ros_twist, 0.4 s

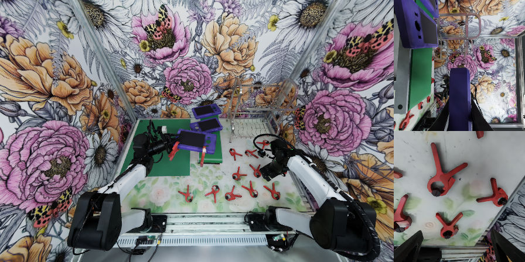R 217 -358 104, 10 -20 -98, 40 -89 22, 92. L 334 135 277, 47 -88 0, -1 0 100, 22. Camera -65 58 796, 65 -1 -76, -1 -100 0

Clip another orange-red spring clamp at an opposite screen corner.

right_twist: {linear: {x: -0.029, y: -0.028, z: -0.050}, angular: {x: 0.14, y: 0.24, z: -0.26}}
right_gripper: {position: 0.092}
left_twist: {linear: {x: 0.000, y: 0.000, z: 0.000}, angular: {x: 0.00, y: 0.00, z: 0.00}}
left_gripper: {position: 0.000}
